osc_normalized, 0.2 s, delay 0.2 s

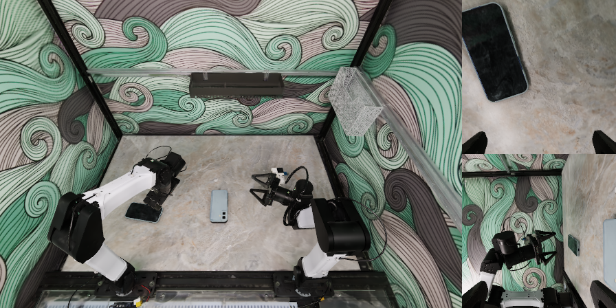R 308 -141 176, 42 91 -1, -3 0 -100, 92. L 293 219 118, 22 26 -94, 89 -44 9, 92. Camera -137 -51 883, 65 0 -76, 0 -100 0

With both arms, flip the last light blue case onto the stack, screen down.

[0.000, 0.000, 0.000, 0.000, 0.000, 0.000, -1.00, -0.009, 0.038, -0.017, -0.007, 0.008, 0.043, -1.00]
